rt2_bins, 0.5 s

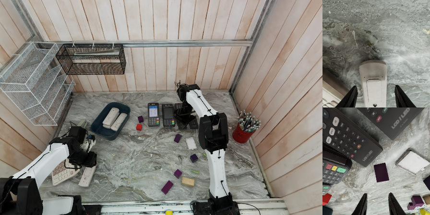R 400 -181 86, -14 15 -98, -75 -66 0, 32. L 214 291 53, 11 -5 -99, -18 -98 3, 56. Camera -138 -68 891, 64 -1 -77, -2 -100 -1

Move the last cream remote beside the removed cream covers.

0 128 128 128 128 128 128 167 128 128 128 129 127 128 105
